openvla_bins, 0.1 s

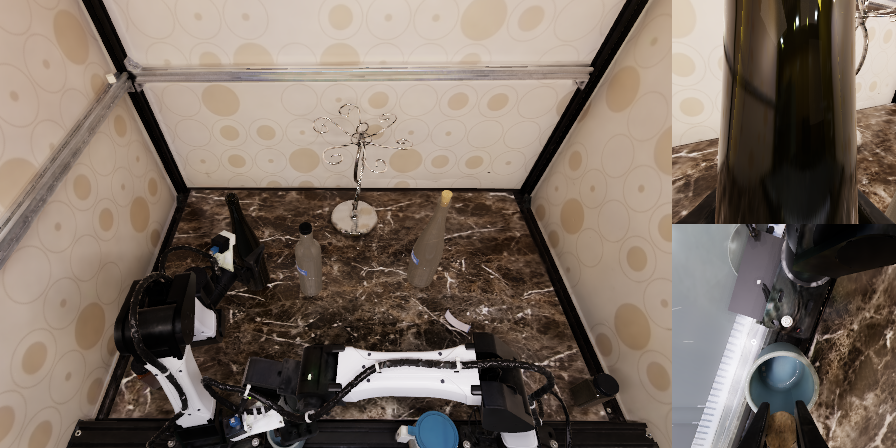R -102 377 687, -33 69 65, -34 -73 60, 20. L -221 52 921, 43 -71 56, 90 33 -27, 69. Camera 899, 0 -63 -77

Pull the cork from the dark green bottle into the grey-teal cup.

127 133 134 128 128 128 0 128 128 129 126 128 128 79
